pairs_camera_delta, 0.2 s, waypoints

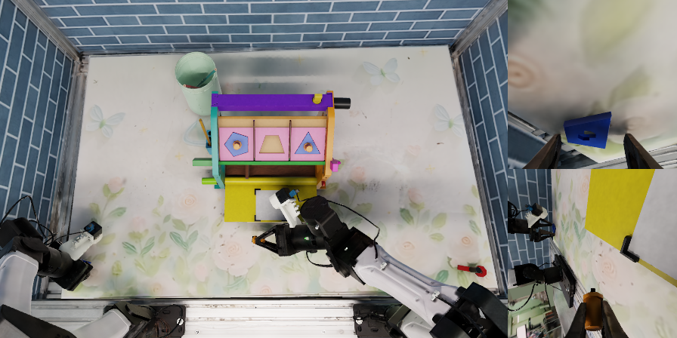R 20 171 769, -85 17 50, 52 7 85, 13. L -453 255 820, -8 40 91, 83 53 -16, 60. Camera 868, -2 -26 -97

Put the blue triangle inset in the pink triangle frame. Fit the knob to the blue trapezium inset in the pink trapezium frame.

R: position x=+0 y=+0 z=+0 rotation rx=-0.1 ry=+0.0 rz=+0.0 grip=-13 | L: position x=-4 y=-3 z=+5 rotation rx=+0.7 ry=-0.1 rz=+0.6 grip=+1
